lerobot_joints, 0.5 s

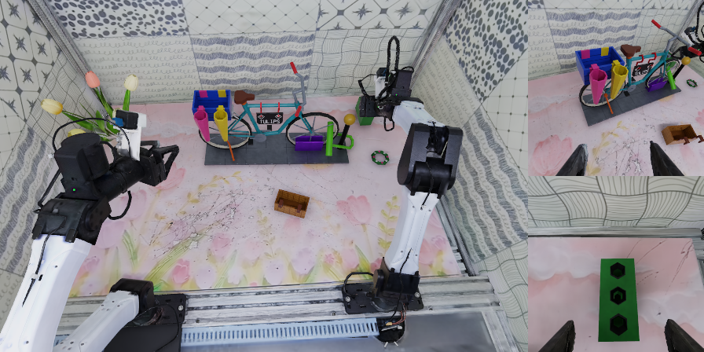R joints -12 129 101 -16 -7 -7, 599 -401 96, 71 -1 -70, -1 -100 1, 70. L joints -10 48 55 -30 19 0, 288 206 319, 79 -47 -39, -45 -88 16, 49. Camera -117 2 858, 51 -2 -86, -5 -100 -1
{"right_j1.pos": -12.4, "right_j2.pos": 128.9, "right_j3.pos": 101.3, "right_j4.pos": -16.1, "right_j5.pos": -7.3, "right_j6.pos": -7.3, "right_grip.pos": 81, "left_j1.pos": -9.7, "left_j2.pos": 48.1, "left_j3.pos": 54.6, "left_j4.pos": -29.7, "left_j5.pos": 19.3, "left_j6.pos": 0.0, "left_grip.pos": 56}

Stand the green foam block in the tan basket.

{"right_j1.pos": -12.0, "right_j2.pos": 135.2, "right_j3.pos": 106.9, "right_j4.pos": -15.7, "right_j5.pos": -7.7, "right_j6.pos": -7.0, "right_grip.pos": 79, "left_j1.pos": -9.7, "left_j2.pos": 48.1, "left_j3.pos": 54.6, "left_j4.pos": -29.7, "left_j5.pos": 19.3, "left_j6.pos": 0.0, "left_grip.pos": 57}
